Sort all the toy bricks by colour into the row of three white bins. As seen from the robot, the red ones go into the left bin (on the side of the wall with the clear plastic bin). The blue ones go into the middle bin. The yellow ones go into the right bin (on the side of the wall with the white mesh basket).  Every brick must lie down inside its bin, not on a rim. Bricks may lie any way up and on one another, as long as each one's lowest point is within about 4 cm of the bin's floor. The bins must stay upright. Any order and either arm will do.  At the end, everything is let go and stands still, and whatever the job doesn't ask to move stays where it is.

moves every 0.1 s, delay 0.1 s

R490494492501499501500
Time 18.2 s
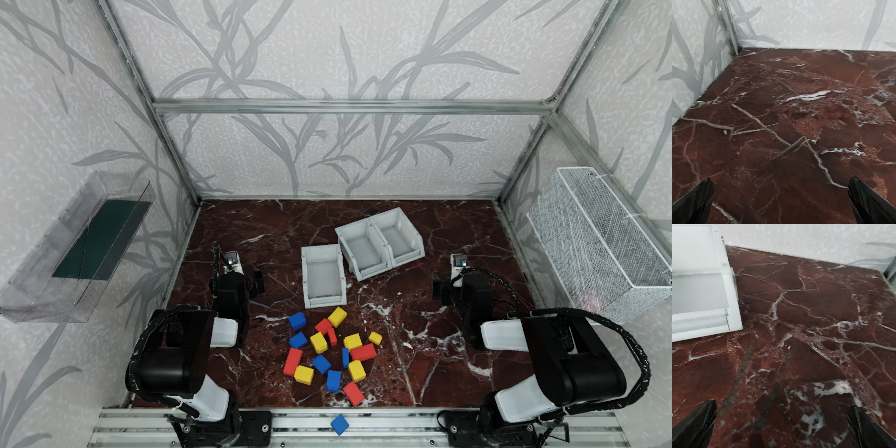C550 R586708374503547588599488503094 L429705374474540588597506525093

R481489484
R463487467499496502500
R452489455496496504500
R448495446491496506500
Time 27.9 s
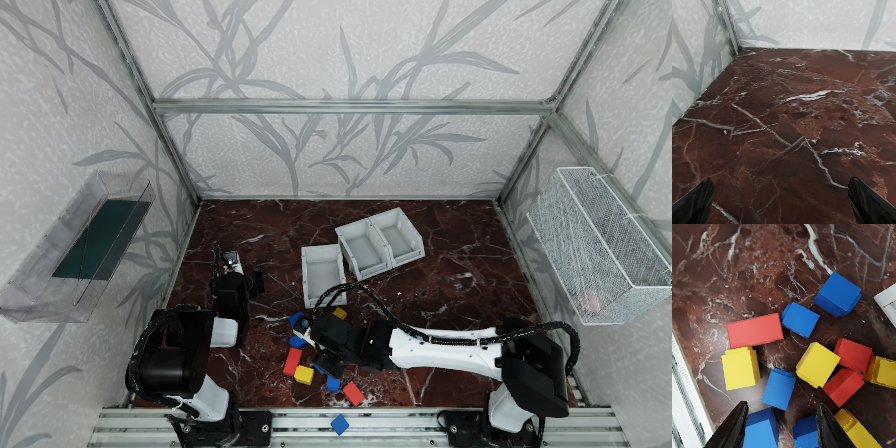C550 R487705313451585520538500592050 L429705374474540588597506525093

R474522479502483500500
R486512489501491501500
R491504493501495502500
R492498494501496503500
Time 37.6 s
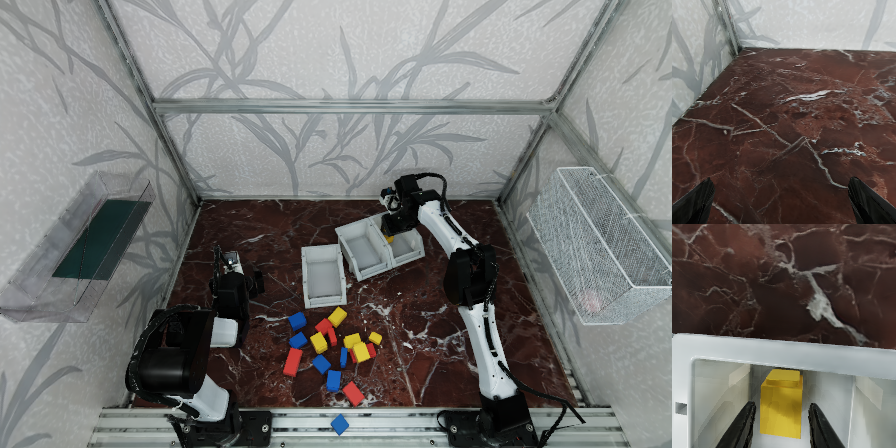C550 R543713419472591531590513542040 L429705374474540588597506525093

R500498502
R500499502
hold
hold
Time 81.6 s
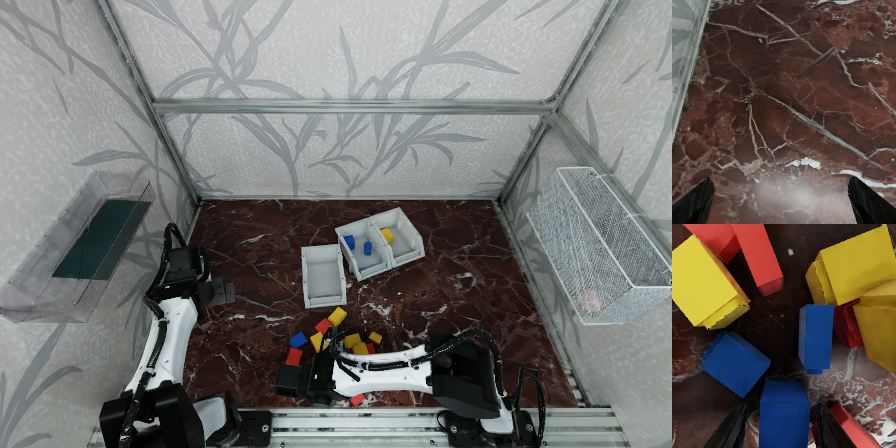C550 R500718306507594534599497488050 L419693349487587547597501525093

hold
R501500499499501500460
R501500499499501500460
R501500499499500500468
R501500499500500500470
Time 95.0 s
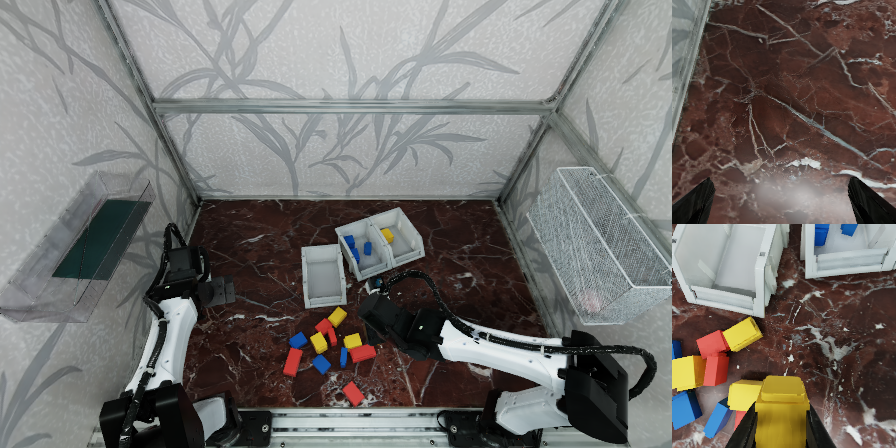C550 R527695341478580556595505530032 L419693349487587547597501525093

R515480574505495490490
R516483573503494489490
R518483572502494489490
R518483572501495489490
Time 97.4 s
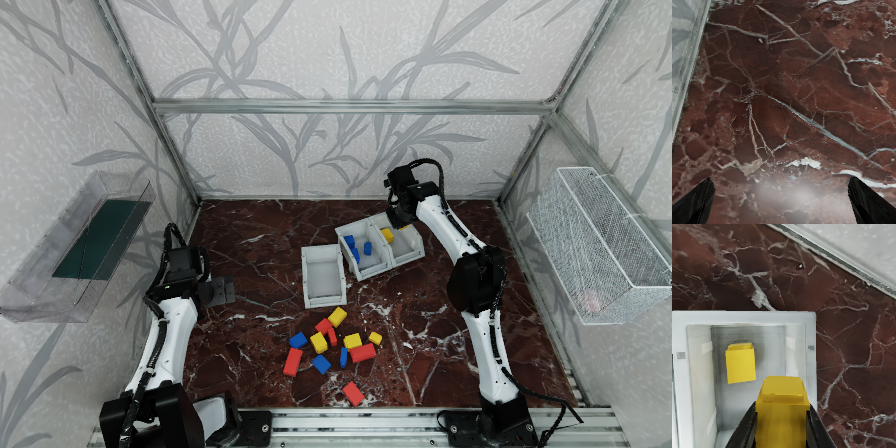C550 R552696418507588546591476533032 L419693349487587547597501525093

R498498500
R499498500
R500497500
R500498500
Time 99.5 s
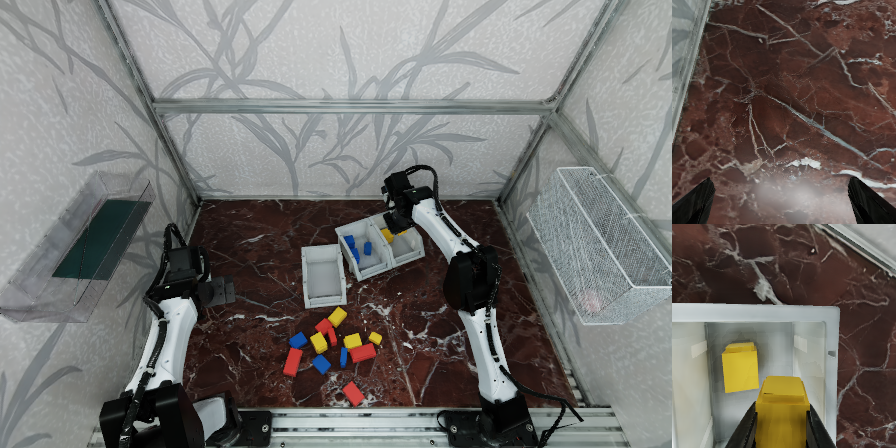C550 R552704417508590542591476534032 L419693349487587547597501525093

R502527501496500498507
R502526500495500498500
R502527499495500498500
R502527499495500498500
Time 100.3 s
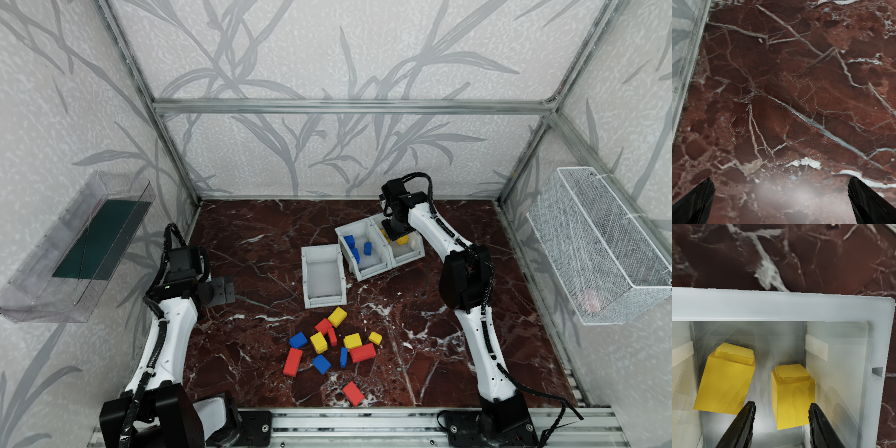C550 R552712417510592538590476536040 L419693349487587547597501525093

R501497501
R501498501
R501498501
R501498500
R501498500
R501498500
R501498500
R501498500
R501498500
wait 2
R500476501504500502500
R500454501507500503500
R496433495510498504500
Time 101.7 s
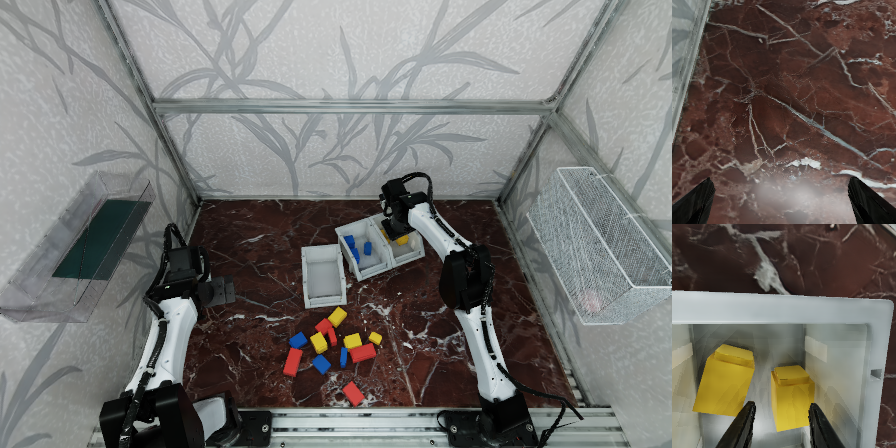C550 R552712417510592538590476536040 L419693349487587547597501525093

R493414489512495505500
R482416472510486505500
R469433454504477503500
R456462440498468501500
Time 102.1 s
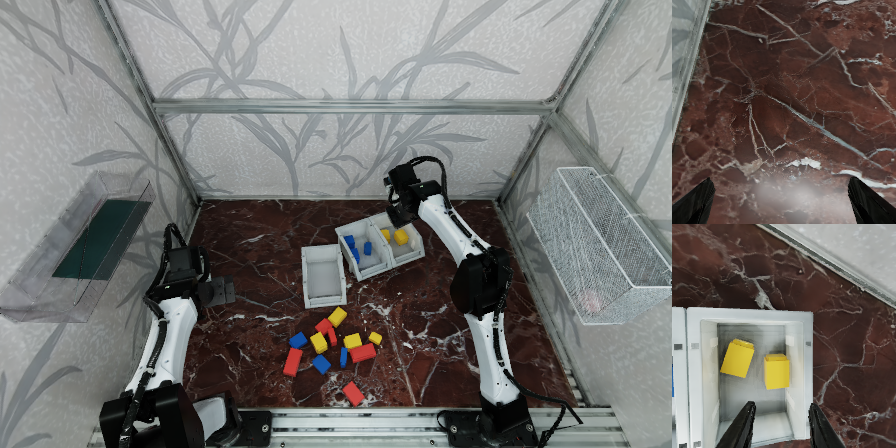C550 R551690414504587549589475537040 L419693349487587547597501525093

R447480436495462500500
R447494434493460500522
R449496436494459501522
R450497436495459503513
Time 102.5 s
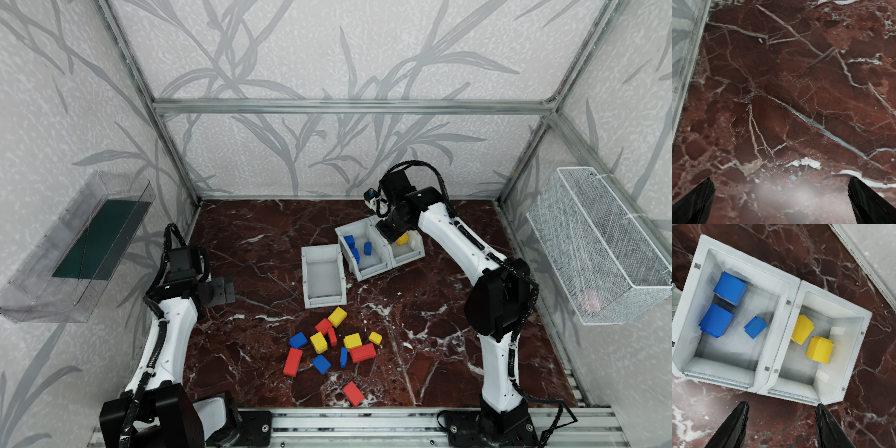C550 R537684394490590542570476567055 L419693349487587547597501525093

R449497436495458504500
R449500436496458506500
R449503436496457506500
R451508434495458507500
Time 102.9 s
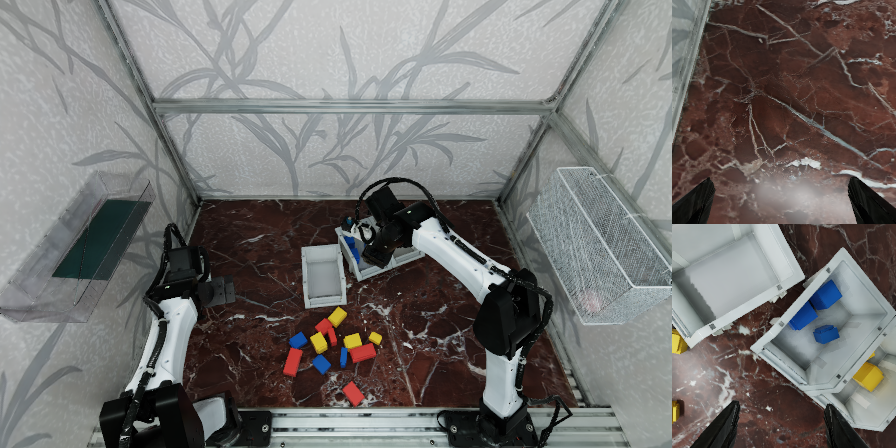C550 R523685375475592529538482590061 L419693349487587547597501525093

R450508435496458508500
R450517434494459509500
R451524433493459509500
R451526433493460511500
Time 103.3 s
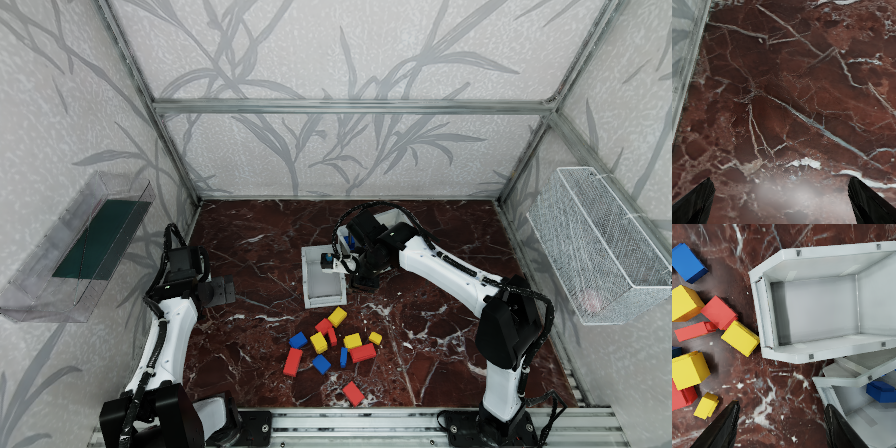C550 R507692353463592509495489599061 L419693349487587547597501525093

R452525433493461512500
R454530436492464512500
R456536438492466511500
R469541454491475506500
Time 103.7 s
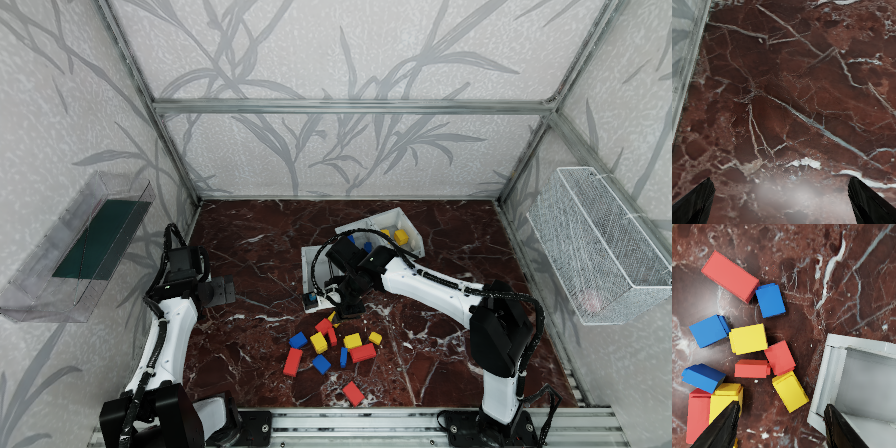C550 R495698337455589493465490593061 L419693349487587547597501525093

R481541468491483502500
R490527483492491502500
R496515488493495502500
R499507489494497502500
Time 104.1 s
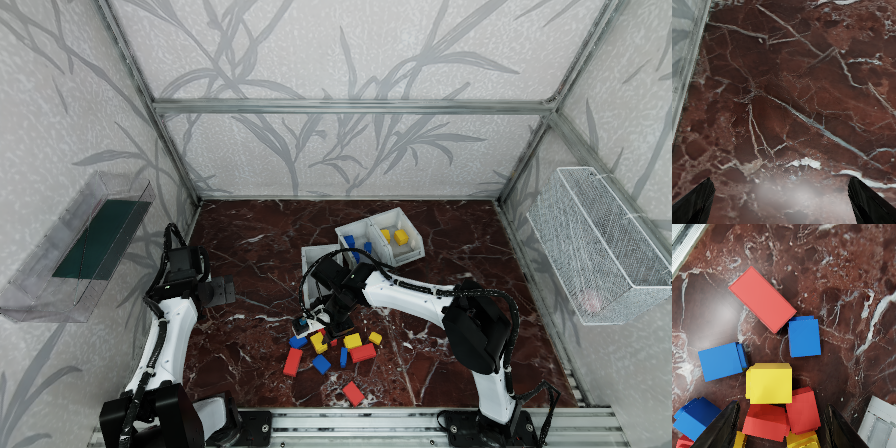C550 R489708330456588482450493586061 L419693349487587547597501525093

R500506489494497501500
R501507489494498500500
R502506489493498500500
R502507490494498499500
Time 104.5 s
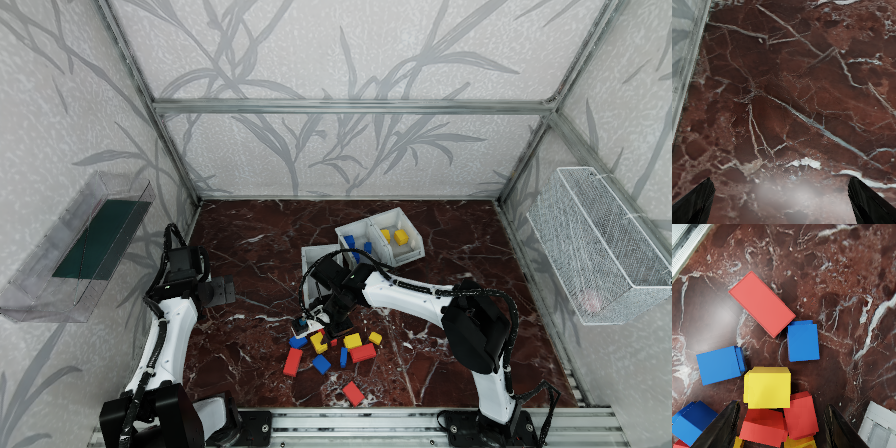C550 R488708329454587480449493586061 L419693349487587547597501525093

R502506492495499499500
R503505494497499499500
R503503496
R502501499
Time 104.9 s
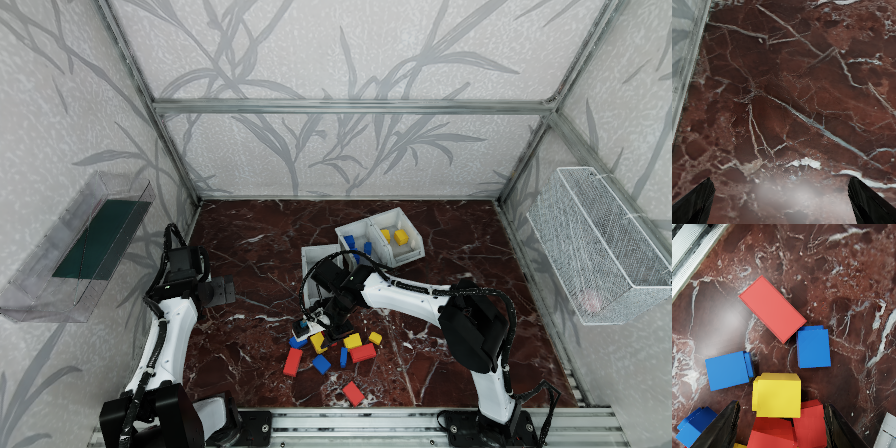C550 R489710327455586477448496585061 L419693349487587547597501525093

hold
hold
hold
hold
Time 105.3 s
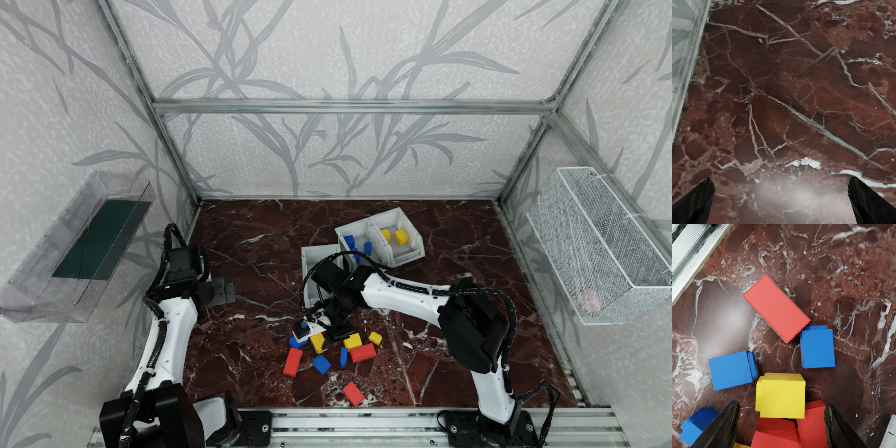C550 R489710327455586476448497585061 L419693349487587547597501525093

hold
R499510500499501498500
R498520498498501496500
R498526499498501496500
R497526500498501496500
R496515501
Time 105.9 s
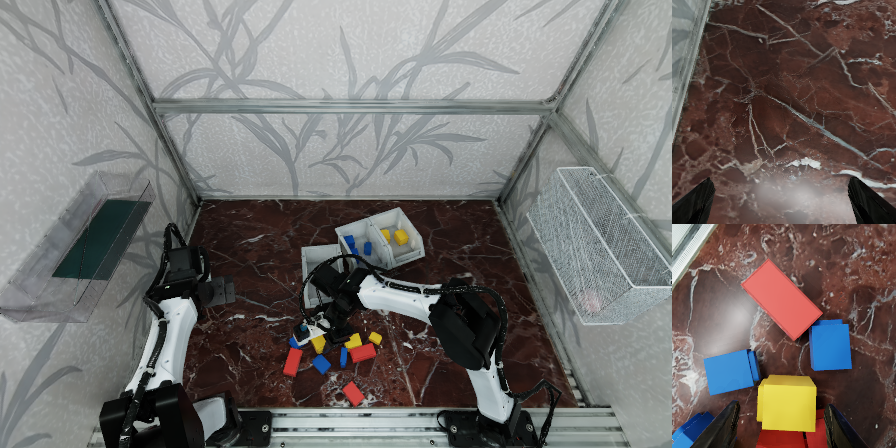C550 R490716326459587473448502585061 L419693349487587547597501525093

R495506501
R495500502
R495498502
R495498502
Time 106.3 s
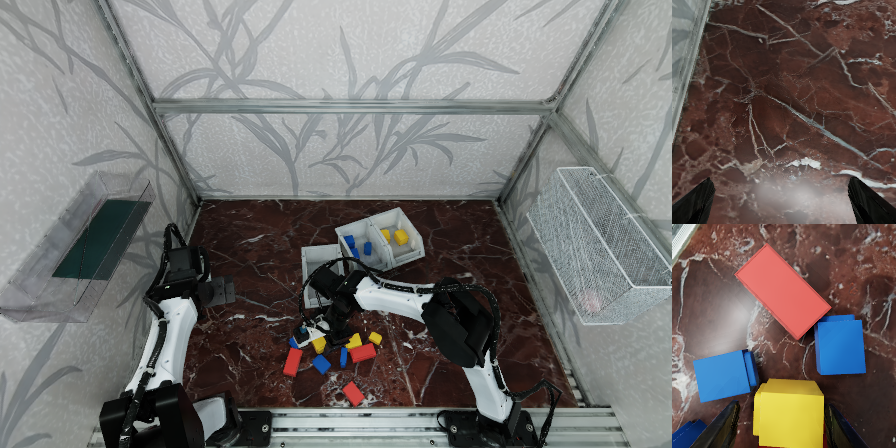C550 R490719326460587472448504585061 L419693349487587547597501525093

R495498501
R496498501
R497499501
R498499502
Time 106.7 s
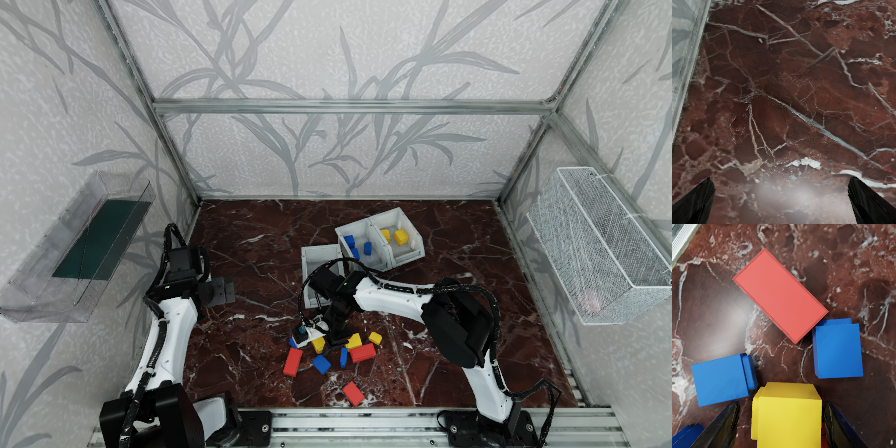C550 R489719326460587472448503586061 L419693349487587547597501525093

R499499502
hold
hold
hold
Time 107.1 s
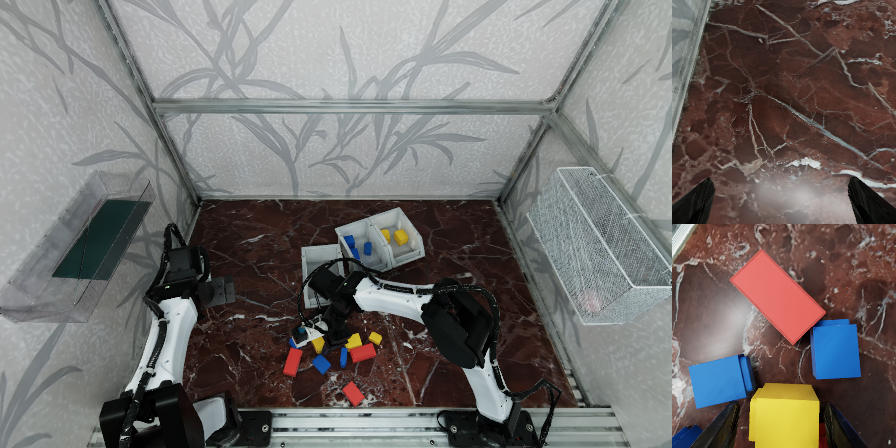C550 R489719326460587473449502586061 L419693349487587547597501525093

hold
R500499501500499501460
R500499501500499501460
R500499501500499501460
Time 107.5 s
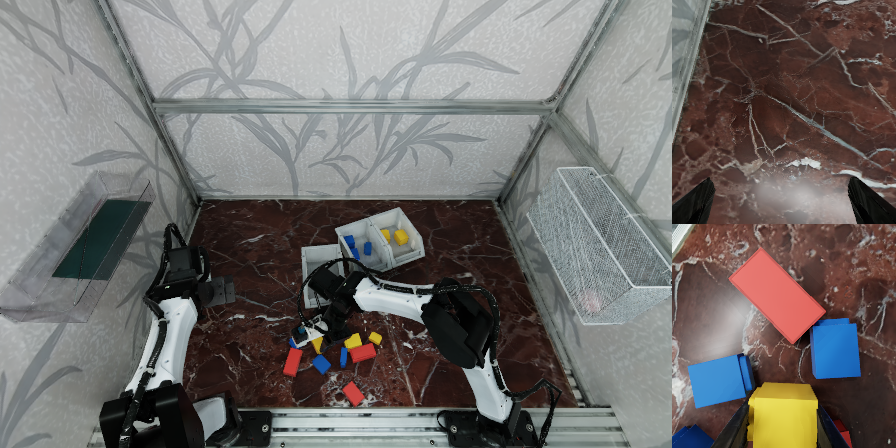C550 R489719326459588474449502586042 L419693349487587547597501525093

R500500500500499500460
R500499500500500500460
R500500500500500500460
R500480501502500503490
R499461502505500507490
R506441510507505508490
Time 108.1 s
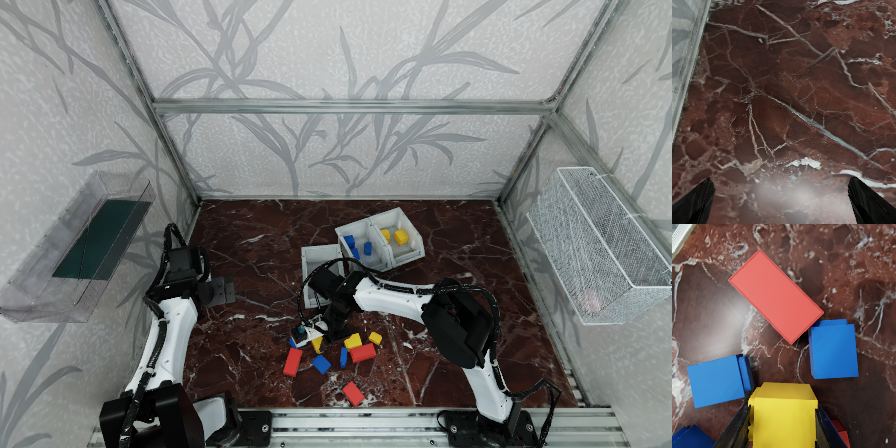C550 R489718326459587474449501586042 L419693349487587547597501525093

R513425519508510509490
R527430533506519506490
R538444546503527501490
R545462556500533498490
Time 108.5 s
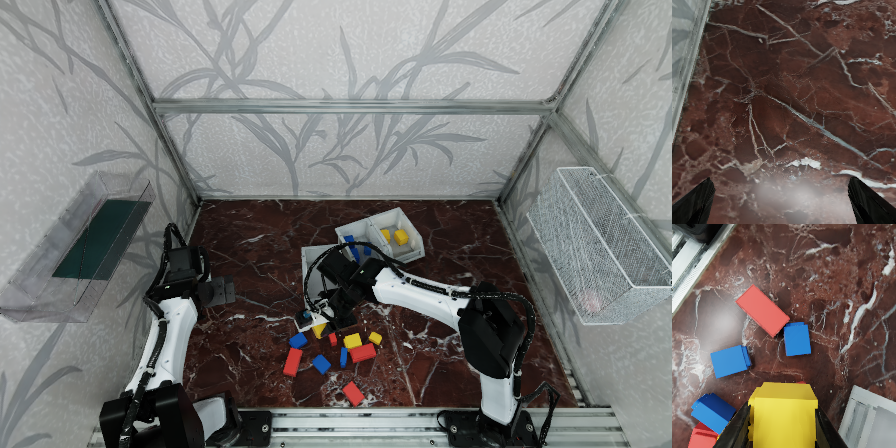C550 R491699332449585484457490590042 L419693349487587547597501525093

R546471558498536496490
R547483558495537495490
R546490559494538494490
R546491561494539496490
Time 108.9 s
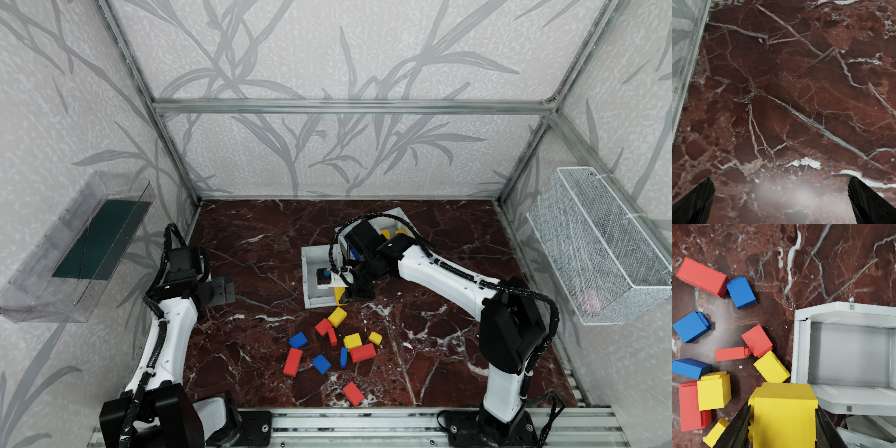C550 R505692351450586501490493599042 L419693349487587547597501525093

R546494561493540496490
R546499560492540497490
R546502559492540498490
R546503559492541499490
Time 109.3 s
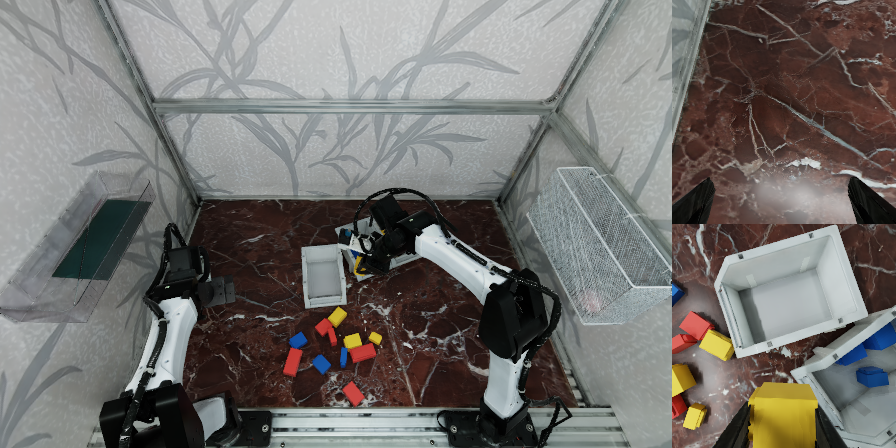C550 R519688372455588516528497596042 L419693349487587547597501525093

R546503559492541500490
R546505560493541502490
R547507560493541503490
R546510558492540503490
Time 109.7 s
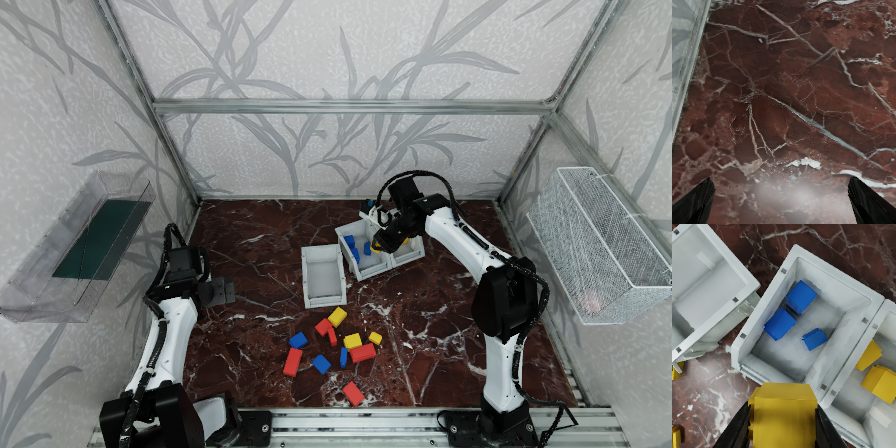C550 R534689394463589528566504575042 L419693349487587547597501525093

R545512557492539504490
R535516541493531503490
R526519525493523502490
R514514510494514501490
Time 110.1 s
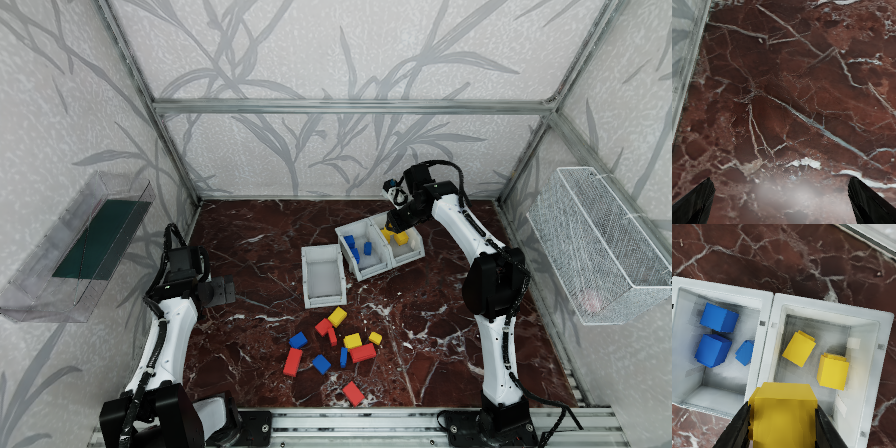C550 R545693409470589533585510552042 L419693349487587547597501525093

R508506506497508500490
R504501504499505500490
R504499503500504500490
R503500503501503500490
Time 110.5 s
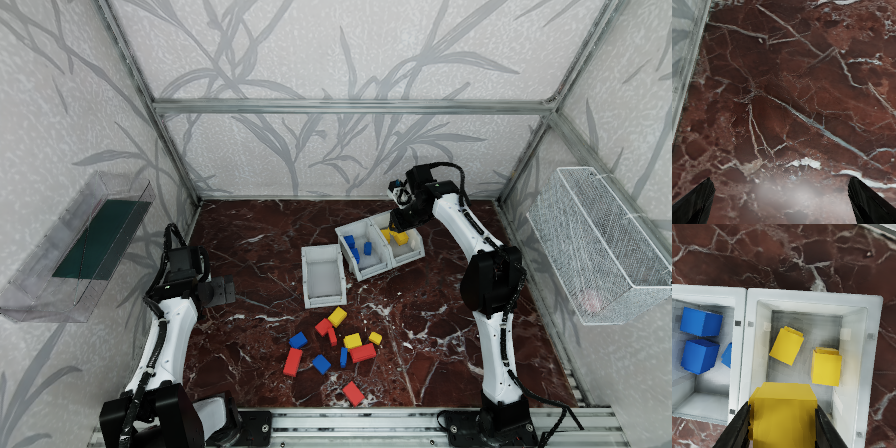C550 R547695410472591532589512545042 L419693349487587547597501525093

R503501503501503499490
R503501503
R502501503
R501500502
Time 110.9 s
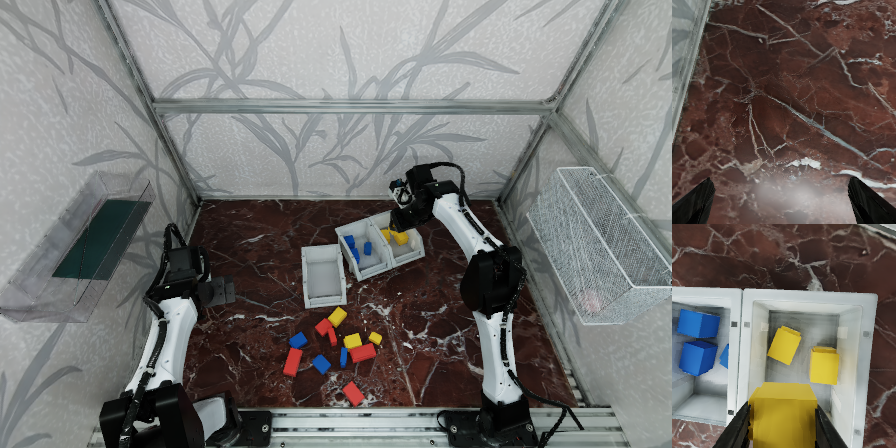C550 R547695410473591532590512543042 L419693349487587547597501525093

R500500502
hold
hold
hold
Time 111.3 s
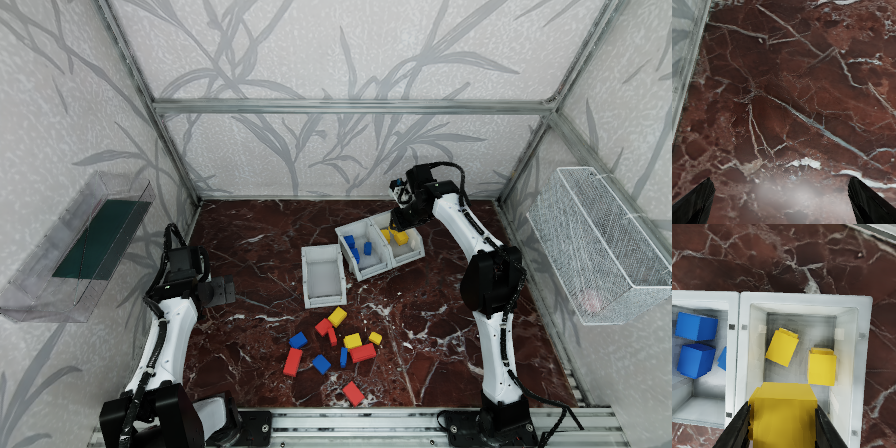C550 R548695411473590533590511542042 L419693349487587547597501525093

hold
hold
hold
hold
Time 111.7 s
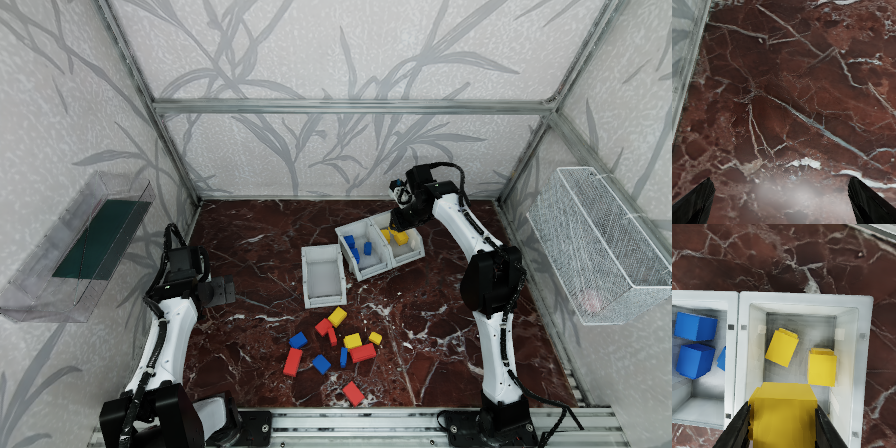C550 R548696411473590533590511542042 L419693349487587547597501525093

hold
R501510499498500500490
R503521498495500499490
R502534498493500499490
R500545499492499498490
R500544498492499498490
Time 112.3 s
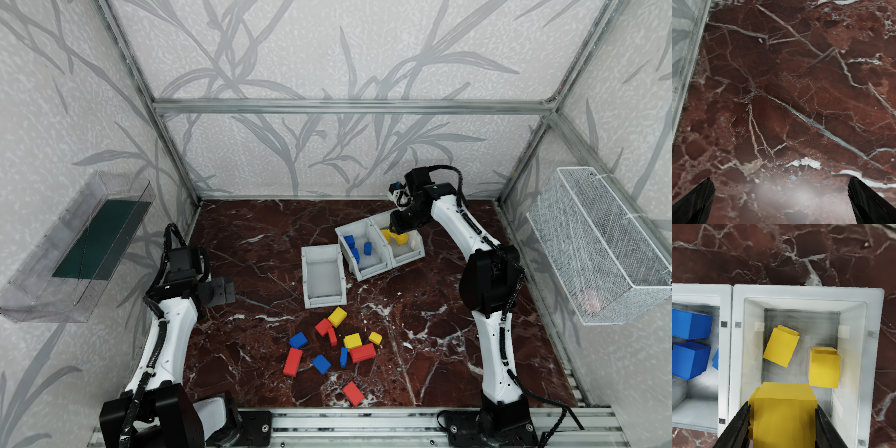C550 R548700410474592530590511542042 L419693349487587547597501525093

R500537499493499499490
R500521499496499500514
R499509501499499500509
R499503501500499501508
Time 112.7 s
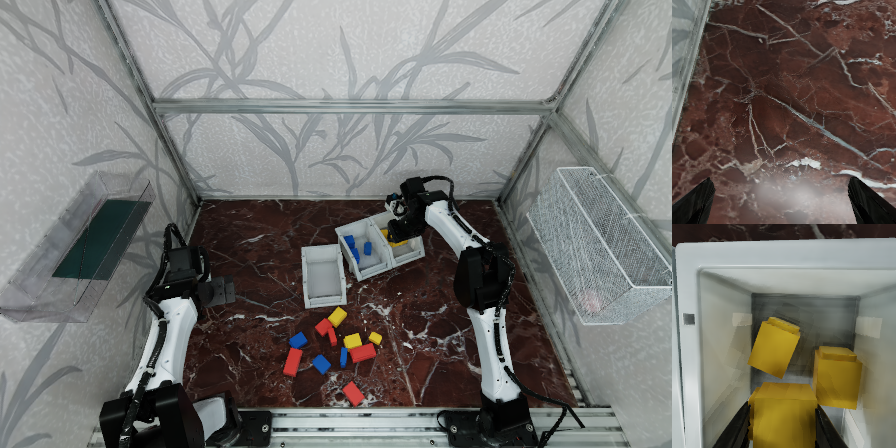C550 R548711410476594524590513541052 L419693349487587547597501525093

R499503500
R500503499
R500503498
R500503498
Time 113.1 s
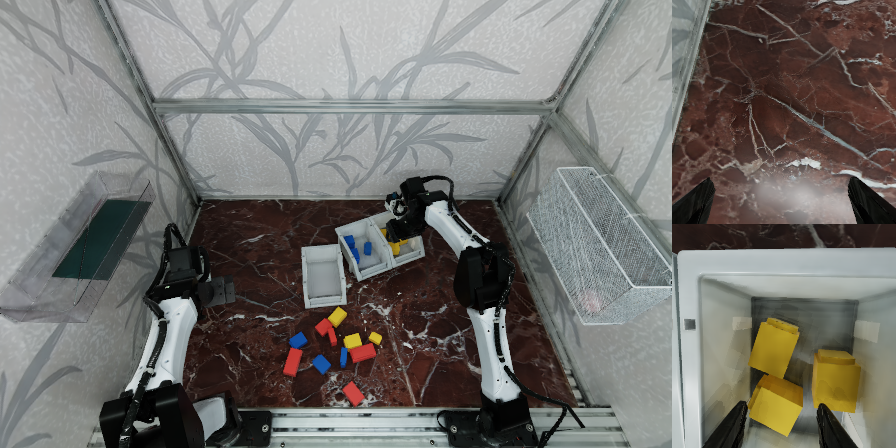C550 R548711410476594525590513541051 L419693349487587547597501525093

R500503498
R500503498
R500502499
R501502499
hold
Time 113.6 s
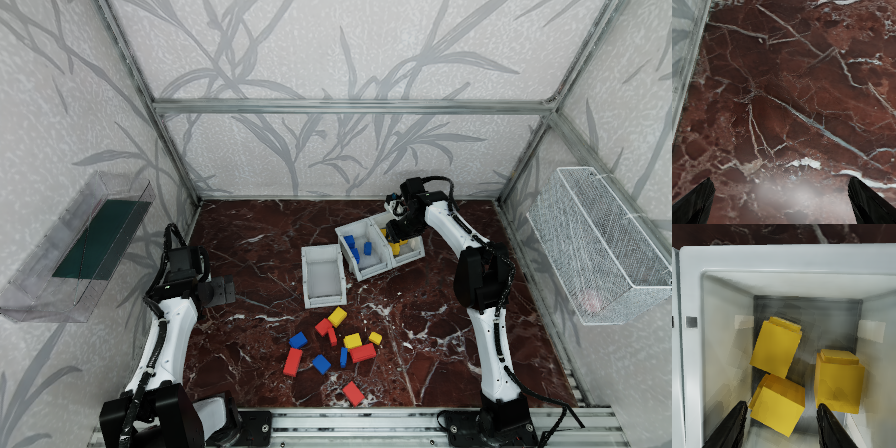C550 R547711410475594524590513542051 L419693349487587547597501525093

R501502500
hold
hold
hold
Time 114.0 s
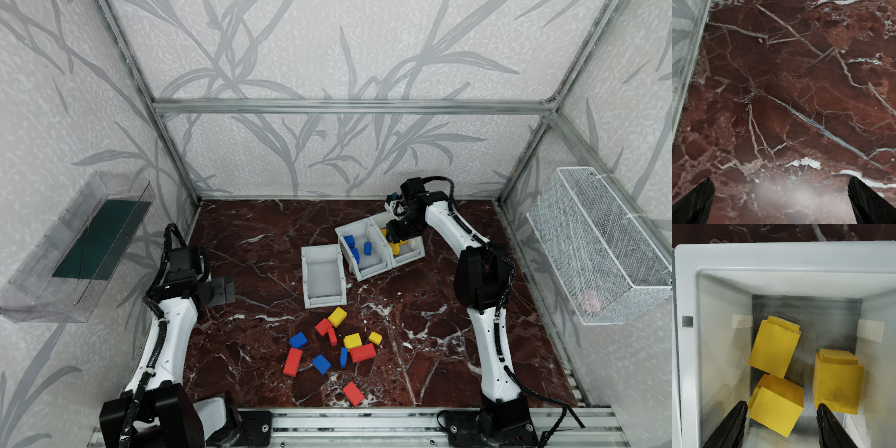C550 R548711410475594524590513542051 L419693349487587547597501525093

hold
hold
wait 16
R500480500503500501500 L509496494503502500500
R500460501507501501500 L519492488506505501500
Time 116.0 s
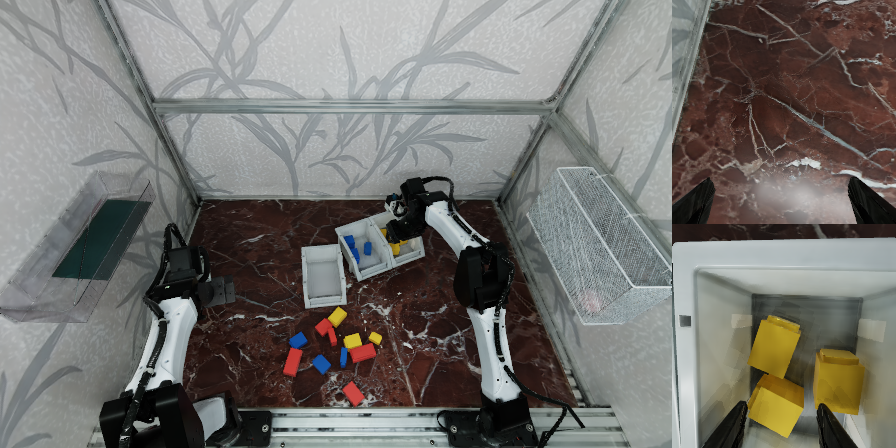C550 R548711410475594524590513542051 L419693349487587547597501525093

R502444498510501502500 L537494475508509500500
R504429495513502503500 L552498467509513499500
R519428481513506502500 L560506460505515496500
R533439466511510501500 L560511457501515494500
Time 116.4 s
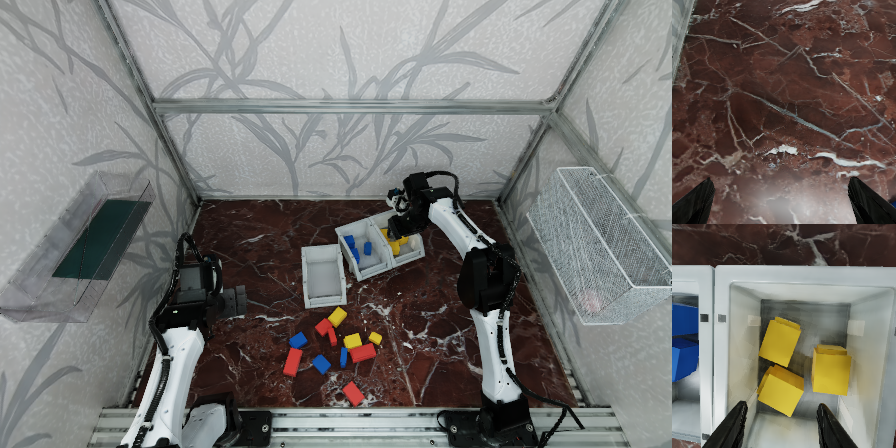C550 R548699408473592530590512542051 L435690341496580559600498510093

R548460455508515500500 L557514456495514492460
R556474455508519499500 L555518455491513492460
R558483456508520498500 L553524454485512493477
R557486456509520498500 L552529454482511495500
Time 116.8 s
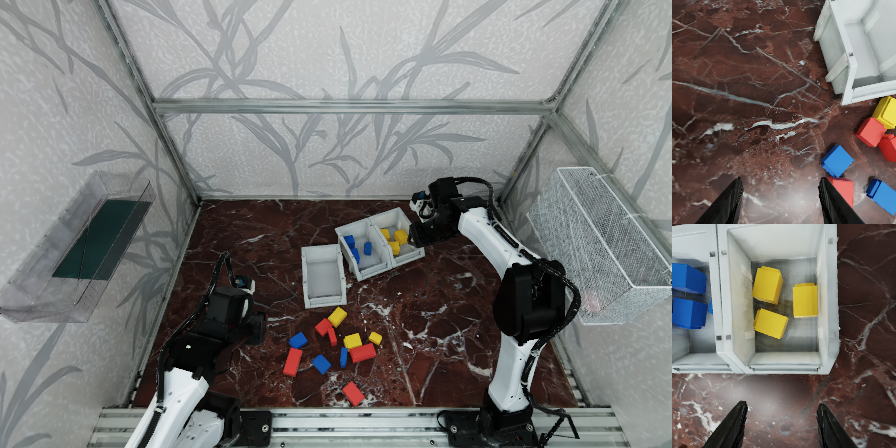C550 R562692392478592533594511531051 L454691330515580558599490489052

R555488456510520497500 L544532458480508499500
R556491455510521496500 L537533463482506502500
R556493455510521495500 L520532477486500505500
R557495455509521495500 L507530488489497507500
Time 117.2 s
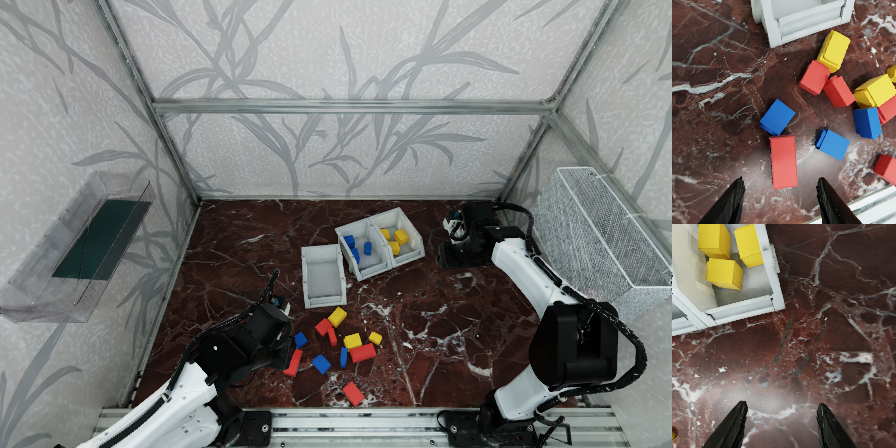C550 R580691374488591539599508512051 L472699316526589538595484473051

R555497456509520494500 L499519498495495505500
R553498457509519493500 L497510502499496503500
R541503466507515494500 L497505502500497502500
R532507476504512494500 L497502502
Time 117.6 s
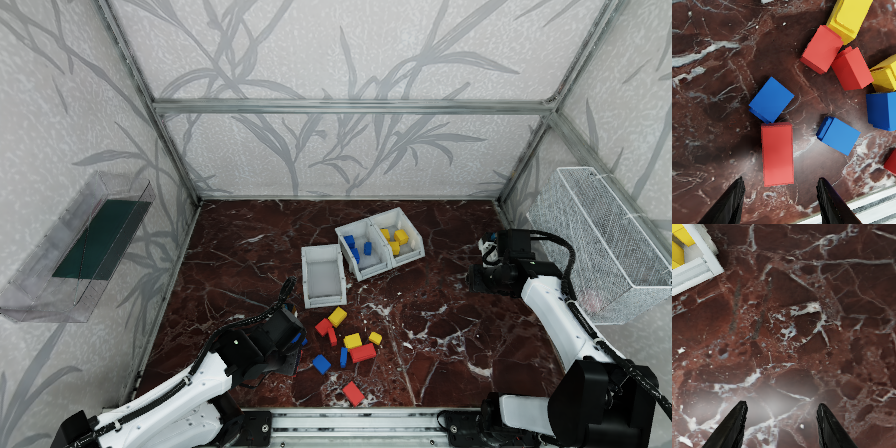C550 R597691358500589545600504493051 L473705314521593531596486477051

R519506490503506496500 L497503501
R511504497502503496500 L497503501
R506500500503502497500 L497503500
R504499501504501497500 L497503500
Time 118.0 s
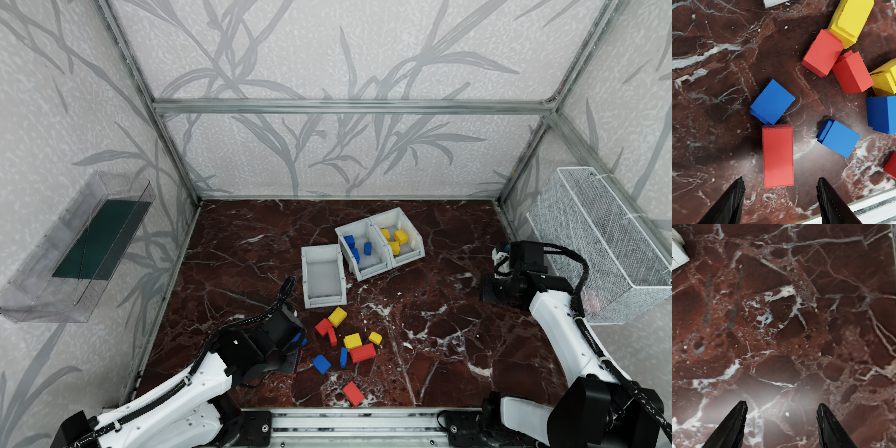C550 R602693353505589545599501486051 L472705315520593532597486478051

R504499501504501497500 L498503499
R504499501503501497500 L499502499
R503498501503501498500
R502498501
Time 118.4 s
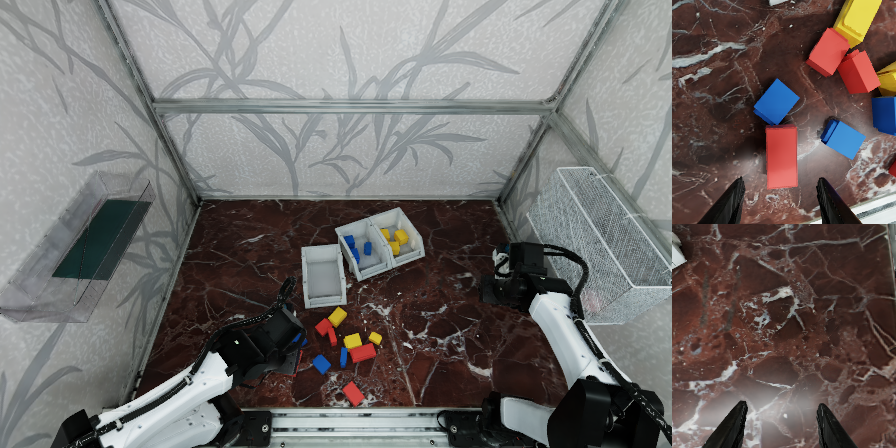C550 R603693353507589546599500485051 L472706315519593532597488479051

hold
hold
hold
hold
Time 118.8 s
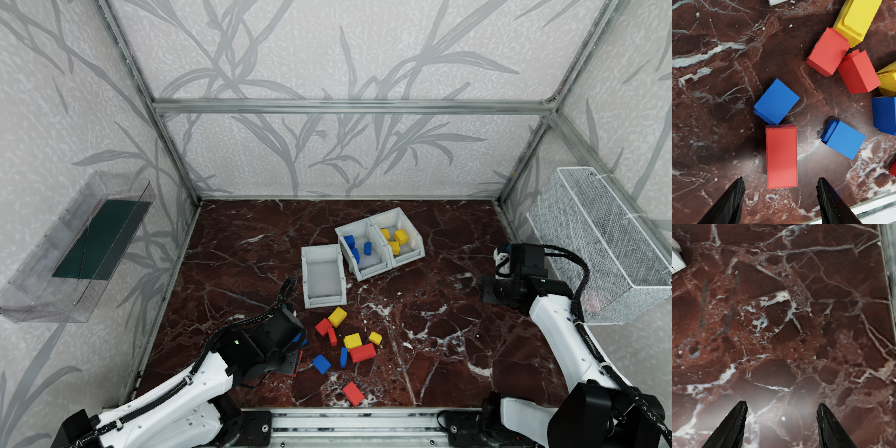C550 R603692354508587548599500485051 L472706315519593532597488479051

L503510500497501503500
L505519501494501506500
L505531502491501510500
L503538502489500512500
